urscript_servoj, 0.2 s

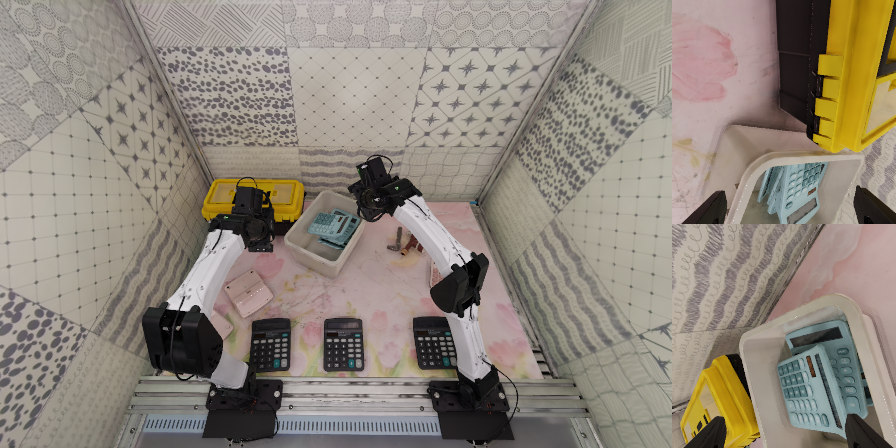R joints 33 128 140 -58 10 82, 502 -19 256, 65 22 -72, -56 -51 -66, 72. L joints -6 88 82 -48 -3 -93, 401 269 223, 59 -3 -80, 80 -2 59, 79. Camera -116 55 883, 64 1 -77, 1 -100 0
servoj([0.5714, 2.2415, 2.4451, -1.0203, 0.1793, 1.4321]) # right
rq_move(55) # right
servoj([-0.1105, 1.5274, 1.4342, -0.8382, -0.0495, -1.6303]) # left
rq_move(37) # left

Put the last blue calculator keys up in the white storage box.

servoj([0.4383, 2.1082, 2.2287, -1.0429, 0.1563, 1.4348]) # right
rq_move(33) # right
rq_move(35) # left
